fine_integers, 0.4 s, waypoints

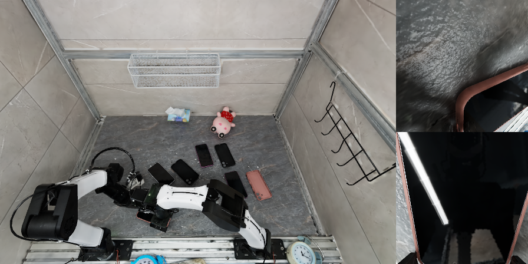R 114 76 25, -1 -2 -100, 95 -31 -1, 72. L 168 211 21, -19 -53 -83, -26 -79 56, 13. Camera -117 -57 888, 64 -1 -77, -1 -100 0
11436,7607,2511,25408,18379,-304,7204,16809,21106,2140,25203,-4167,-1436,1319

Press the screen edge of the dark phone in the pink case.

11244,7076,875,25192,18219,-831,7168,16324,20629,1803,25123,-4435,-1861,1266
